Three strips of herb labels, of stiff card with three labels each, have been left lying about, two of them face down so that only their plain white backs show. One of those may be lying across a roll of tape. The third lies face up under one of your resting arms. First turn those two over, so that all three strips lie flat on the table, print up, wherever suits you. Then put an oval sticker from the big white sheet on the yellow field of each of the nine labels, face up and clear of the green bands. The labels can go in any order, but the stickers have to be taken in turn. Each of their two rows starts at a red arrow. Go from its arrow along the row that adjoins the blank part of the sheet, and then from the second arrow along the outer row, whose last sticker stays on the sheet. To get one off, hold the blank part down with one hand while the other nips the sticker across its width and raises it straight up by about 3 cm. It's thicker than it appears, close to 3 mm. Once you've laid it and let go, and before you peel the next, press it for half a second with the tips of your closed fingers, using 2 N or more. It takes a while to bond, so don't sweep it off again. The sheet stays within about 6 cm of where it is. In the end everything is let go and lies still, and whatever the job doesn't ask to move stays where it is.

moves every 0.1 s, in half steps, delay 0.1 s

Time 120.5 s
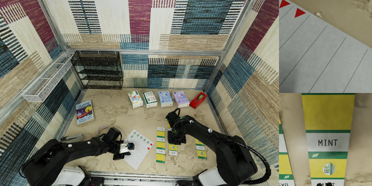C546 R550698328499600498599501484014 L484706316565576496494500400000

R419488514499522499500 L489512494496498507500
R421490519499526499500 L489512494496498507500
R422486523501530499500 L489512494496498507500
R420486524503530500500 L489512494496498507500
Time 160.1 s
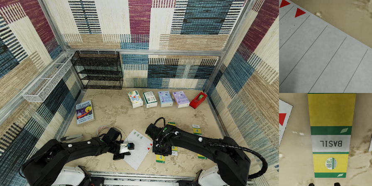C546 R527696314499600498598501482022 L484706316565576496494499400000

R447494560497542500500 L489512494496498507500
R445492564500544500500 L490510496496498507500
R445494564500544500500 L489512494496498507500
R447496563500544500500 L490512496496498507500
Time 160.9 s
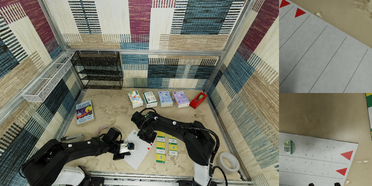C546 R507697334498600499587501451022 L484706316565576496494499400000

R470504541496524499500 L490510496497498506500
R481518529497518497500 L490510496497498506500
R490526521496512496500 L489512494496498507500
R484532527497510497500 L489512494496498507500
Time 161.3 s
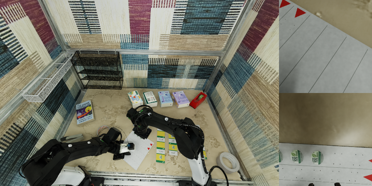C546 R501699340498600500583501444022 L484706316565576496494499400000

R488524522497508497500 L489512494496498507500
R494522517500508500500 L489512494496498507500
R497518517501508501500 L489512494496498507500
R498518516501506501500 L489512494496498507500
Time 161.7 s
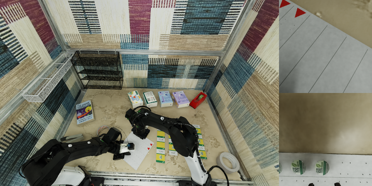C546 R500703341500600498582499443022 L484706316565576496494499400000

R501524510500506500500 L489512494496498507500
R507530507497506497500 L489512494496498507500
R508530506497506497500 L489512494496498507500
R508530506497506497500 L489512494496498507500
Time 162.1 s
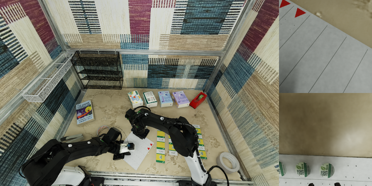C546 R499704342498600499582501443022 L484706316565576496494499400000

R508530506497506497500 L489512494496498507500
R508532506497506497500 L489512494496498507500
R508528506497506497500 L489512494496498507500
R510522504497506497500 L489512494496498507500
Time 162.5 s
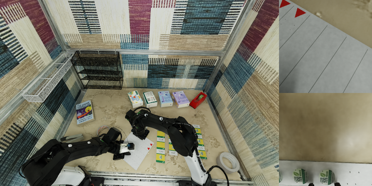C546 R499706342499600499582501443022 L484706316565576496494499400000

R507516504497506497500 L489512494496498507500
R507514504497506497500 L489512494496498507500
R508514506497506497500 L489512494496498507500
R508514506497506497500 L489512494496498507500
R507512504497506497500 L489512494496498507500
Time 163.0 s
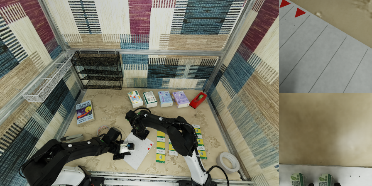C546 R499707342499600499582500443022 L484706316565576496494499400000

R504508501 L489512494496498507500
R504508501 L489512494496498507500
R501504501499502499486 L489512494496498507500
R500502500499502499486 L489512494496498507500
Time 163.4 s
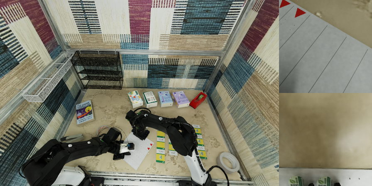C546 R499708342499600499581500441019 L484706316565576496494499400000

R501490499499502499492 L489512494496498507500
R500476500 L489512494496498507500
R499452501 L489512494496498507500
R499430501 L489512494496498507500
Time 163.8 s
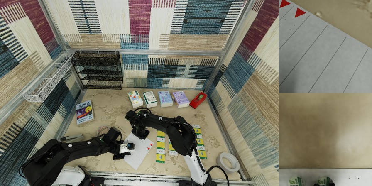C546 R500708342500600498580499440012 L484706316565576496494499400000

R499418501501498501505 L489512494496498507500
R497420500 L489512494496498507500
R524430485501484501500 L489512494496498507500
R547434474503472503500 L489512494496498507500
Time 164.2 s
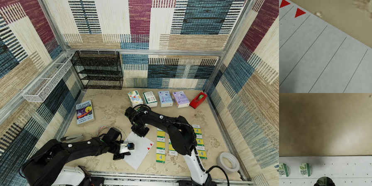C546 R499701343500600497580498440012 L484706316565576496494499400000

R567436466503460503500 L489512494496498507500
R573436466506452506500 L489512494496498507500
R570448468504448507500 L489512494496498507500
R568464470504444507500 L489512494496498507500
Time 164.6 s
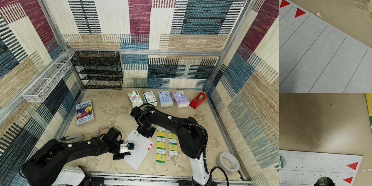C546 R510696338502600495587496451012 L484706316565576496494499400000

R565480473506444509500 L489512494496498507500
R563488473507444510500 L489512494496498507500
R557496475510452510500 L489512494496498507500
R547500479510460510500 L489512494496498507500
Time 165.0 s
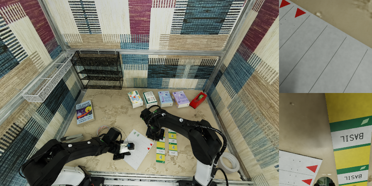C546 R524697332504600493595494471012 L484706316565576496494499400000

R527496490510470510500 L489512494496498507500
R513502499510478510500 L489512494496498507500
R506506503511484511500 L489512494496498507500
R506508500510488510500 L489512494496498507500
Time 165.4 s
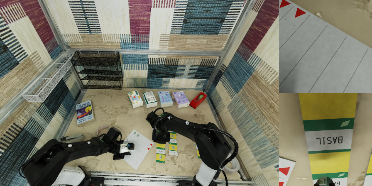C546 R530701329504600493598495481012 L484706316565576496494499400000

R504504501510490510500 L489512494496498507500
R496494504510492510500 L489512494496498507500
R491492506511492509500 L489512494496498507500
R489492505510492510500 L489512494496498507500
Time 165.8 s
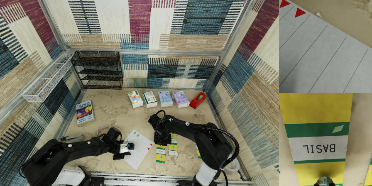C546 R533705328504600492598495482012 L484706316565576496494499400000

R490494504508492509500 L489512494496498507500
R490492504508492509500 L489512494496498507500
R490494504508494509500 L489512494496498507500
R491498503507494507500 L489512494496498507500
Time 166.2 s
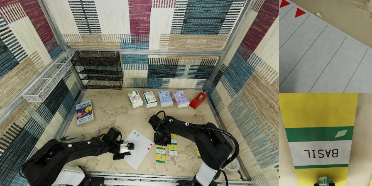C546 R533706329503600494598496483012 L484706316565576496494499400000

R491496503507494507500 L489512494496498507500
R491492503506494506500 L489512494496498507500
R491488503506494506500 L489512494496498507500
R491488503506494506500 L489512494496498507500
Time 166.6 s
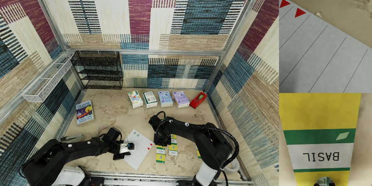C546 R533707329502600494598497483012 L484706316565576496494499400000

R491488503506494506500 L489512494496498507500
R491490503506494506500 L489512494496498507500
R491488503506494506500 L489512494496498507500
R493490501504494504500 L489512494496498507500
R494490500504496504500 L489512494496498507500
R497494497 L489512494496498507500
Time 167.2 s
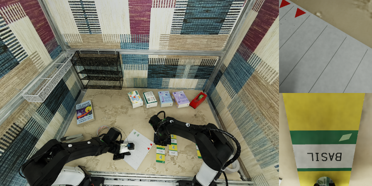C546 R532707329501600497599499485012 L484706316565576496494499400000

R500496497 L489512494496498507500
L489512494496498507500
L489512494496498507500
L489512494496498507500
R500506500497500500514 L489512494496498507500
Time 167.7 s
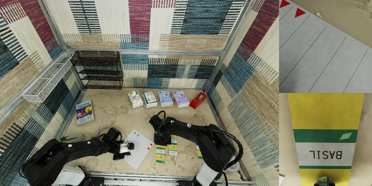C546 R532706329500600498599500485012 L484706316565576496494499400000

R500512500497500500512 L489512494496498507500
R500482500497500500507 L489512494496498507500
R500452500 L489512494496498507500
R499454501 L489512494496498507500
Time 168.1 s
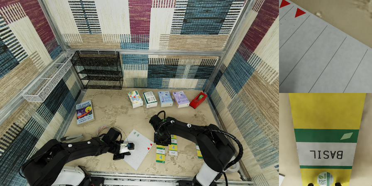C546 R532706329500600497599500486024 L484706316565576496494499400000

R496462504 L489512494496498507500
R499492499 L489512494496498507500
R500510497 L489512494496498507500
R500520500 L489512494496498507500
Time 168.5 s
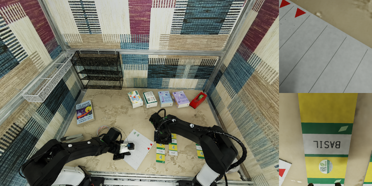C546 R532701330499600497599500486024 L484706316565576496494499400000

R500528500 L489512494496498507500
R500528497 L489512494496498507500
R499530499499500499477 L489512494496498507500
R499530499499500499477 L489512494496498507500
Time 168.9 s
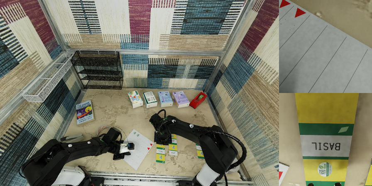C546 R532703329499600498599501486016 L484706316565576496494499400000

R501532499499502499492 L489512494496498507500
R501534499 L489512494496498507500
R501532499 L489512494496498507500
R500528500 L489512494496498507500
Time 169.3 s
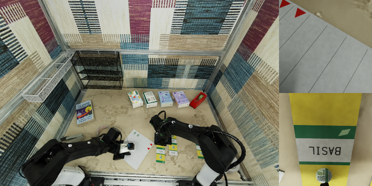C546 R532706329499600498599501486000 L484706316565576496494499400000

R501522501 L489512494496498507500
R500518500 L489512494496498507500
R501516499 L489512494496498507500
R503516497 L489512494496498507500
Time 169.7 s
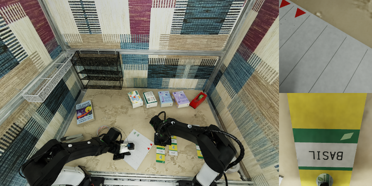C546 R532707329498600499599501486000 L484706316565576496494499400000

R503516497 L489512494496498507500
R503514497 L489512494496498507500
R503514497 L489512494496498507500
R503514497 L489512494496498507500
R503514497 L489512494496498507500
R503514497 L489512494496498507500
R503514497 L489512494496498507500
R503514497 L489512494496498507500
R503514497 L489512494496498507500
R501514496 L489512494496498507500
R501514496 L489512494496498507500
R501486499 L489512494496498507500
R500456500 L489512494496498507500
R500434500 L489512494496498507500
R497418503 L489512494496498507500
R477432511500512500523 L489512494496498507500
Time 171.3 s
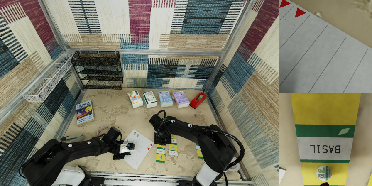C546 R532703329500600497599500486000 L484706316565576496494499400000

R457452519500522500523 L489512494496498507500
R439472523499532499516 L489512494496498507500
R432490524497536497500 L489512494496498507500
R432496524497540497500 L489512494496498507500
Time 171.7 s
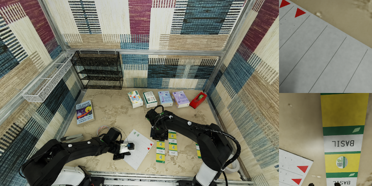C546 R525696334498600499597501478022 L484706316565576496494499400000

R432494527499542499500 L489512494496498507500
R430492529499542499500 L489512494496498507500
R430492529499542499500 L489512494496498507500
R432496527499542499500 L489512494496498507500
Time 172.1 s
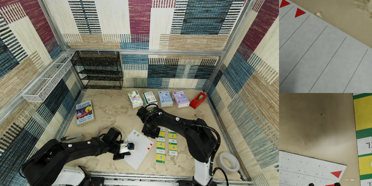C546 R513697339498600499592501461022 L484706316565576496494499400000

R432498524497542497500 L489512494496498507500
R433500523497534497500 L489512494496498507500
R433502523497528497500 L489512494496498507500
R457500511497520497500 L489512494496498507500
